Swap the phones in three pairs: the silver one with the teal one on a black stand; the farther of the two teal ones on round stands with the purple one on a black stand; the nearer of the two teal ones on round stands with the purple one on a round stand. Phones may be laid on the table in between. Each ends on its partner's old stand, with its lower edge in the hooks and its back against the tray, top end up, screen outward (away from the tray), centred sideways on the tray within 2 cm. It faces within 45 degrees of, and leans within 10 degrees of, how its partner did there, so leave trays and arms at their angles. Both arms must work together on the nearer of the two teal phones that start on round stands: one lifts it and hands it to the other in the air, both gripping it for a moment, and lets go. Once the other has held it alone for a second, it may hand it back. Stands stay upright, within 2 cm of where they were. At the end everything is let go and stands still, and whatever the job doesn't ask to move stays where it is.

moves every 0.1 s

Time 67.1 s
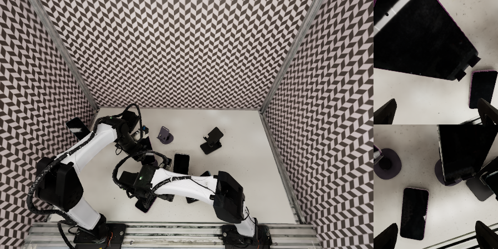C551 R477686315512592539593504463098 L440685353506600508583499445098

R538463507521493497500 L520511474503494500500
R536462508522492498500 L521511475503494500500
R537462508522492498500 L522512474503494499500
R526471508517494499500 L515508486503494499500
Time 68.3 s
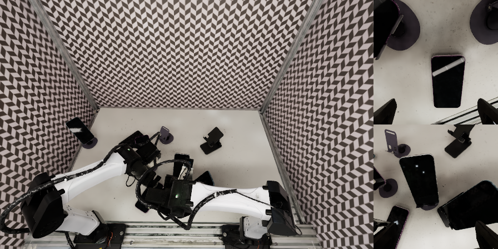C551 R500671315509573568597508479098 L456695327504600508586500448098

R512483504508497498500 L510505493502495499500
R510485504507498498500 L507503497503495499500
R507487504506498498500 L506503499503496499500
R506488504505499498500 L506503499502496500500
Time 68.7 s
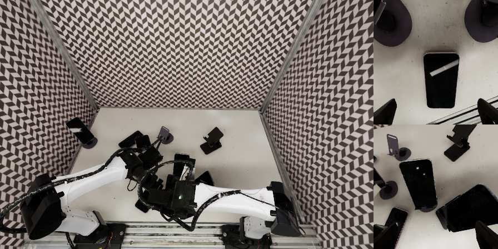C551 R502669315508571570598509480098 L458696324505600508587500450098

R506489503505499498500 L506503499502497500500
R505489503505499499500 L506503498502497500500
R505489503505499499500 L506504498502497500500
R504491503504499499500 L505504498502497500500
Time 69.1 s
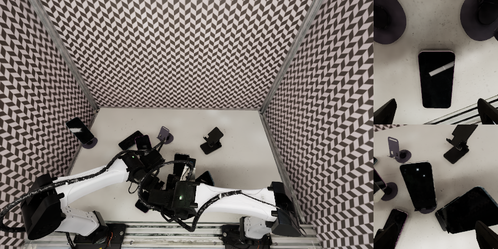C551 R503669315509569572598508480098 L460697322505600508587500451098

R503493502 L504503501
R501497501 L502502503
L501501504
L501500504
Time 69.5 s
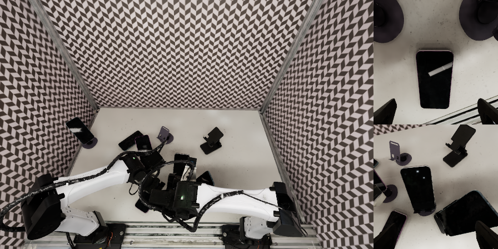C551 R504667316509567573598507481098 L460698321505600509588500452098

L501500504
L501500504
L501500504
L501500503
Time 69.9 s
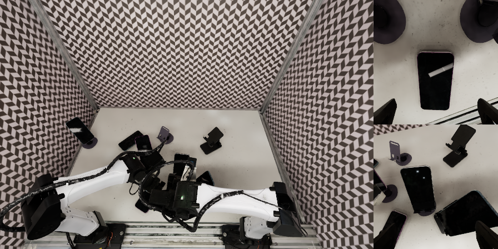C551 R504667316509567574598507481098 L460698321505599510588501453098

hold
hold
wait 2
L501508501
L501516502499501500500
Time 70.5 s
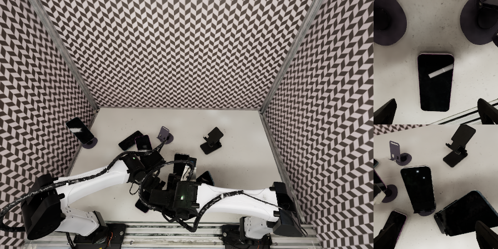C551 R504667316509567574598507481098 L461698322505599511588501453098

L501527503
L501534504499502501500
L502533505
L504522506
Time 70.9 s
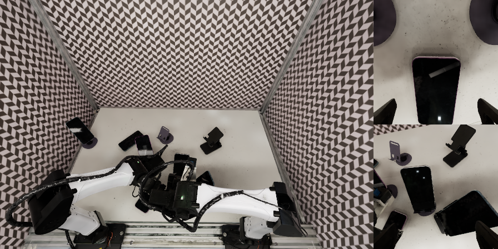C551 R504667316509567574598507481098 L460706322503600509588502453098

L504517507
L504515507
L501517505
L499516503
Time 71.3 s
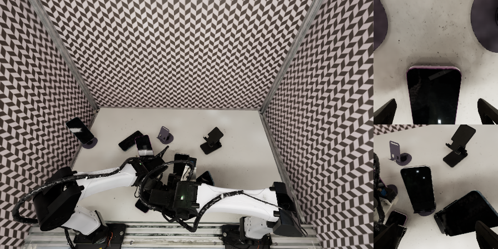C551 R504667316509567574598507481098 L462711323505599511588501452098

L499513503
L499512503
L499513503
L498514502
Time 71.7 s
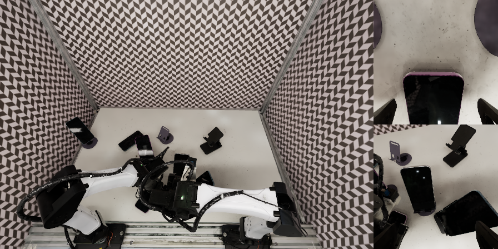C551 R504667316509567574598507481098 L462714324505599511588501452098

L498512501
L497509501
L497506501
L497505500
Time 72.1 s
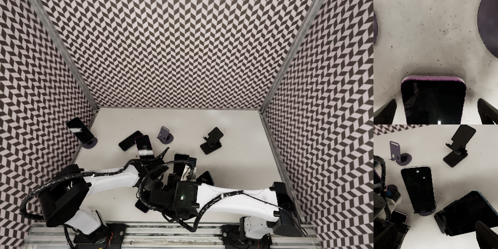C551 R504667316509567574598507481098 L463715324506599512588501452098

L497505499
L496505499
L497505499
L498503499
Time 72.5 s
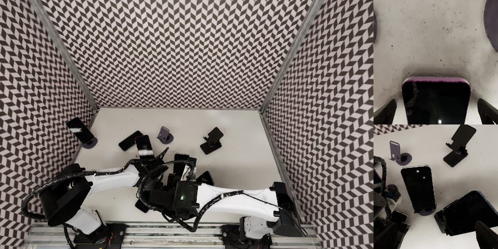C551 R503667316509567573598508481098 L462716324505599511588501452098

hold
hold
hold
L500500499500500500462
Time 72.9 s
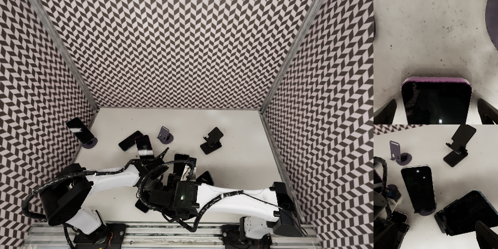C551 R503667316509567573598508481098 L462716324504599511587501451089

L500500499500500500462
L500500499500500500480
L501500499500500500490
L501500499500500500490
L501500499500500500491
L501493500
L502486501500500499490
L502475501
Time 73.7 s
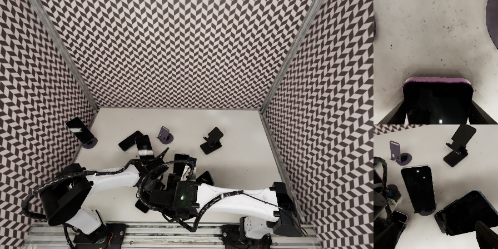C551 R503667316509567573598508481098 L461716324504599510587502451071

L503464502
L506456507503500496490
L506454511505500494490
L506450522508499490490
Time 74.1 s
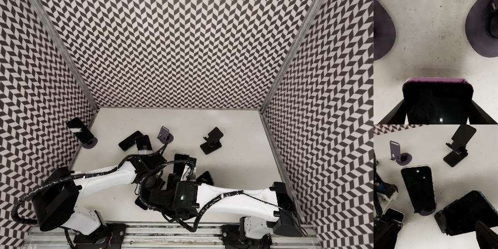C551 R503667316509567573598508481098 L463708325506599512587500451071

L506445532511499487490
L509438542515499483490
L514433548519500480490
L517433552520501479490
